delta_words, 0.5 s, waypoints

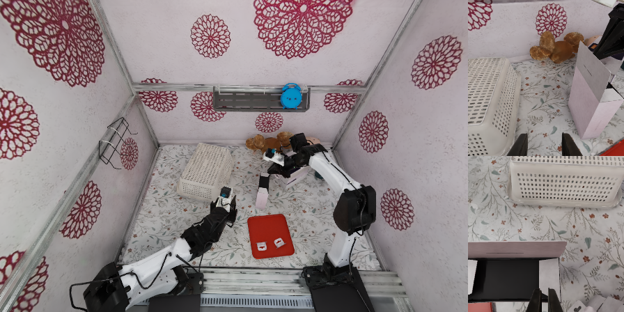R 169 734 531, -68 72 14, 20 0 98, 5. L -15 710 383, 33 27 91, 94 1 -34, 30. Camera 937, 0 76 65, 100 0 0

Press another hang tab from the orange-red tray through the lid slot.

R right 46 up 13 near 66 tipnear 1 tipleft 1 open 10 L right 0 open 1
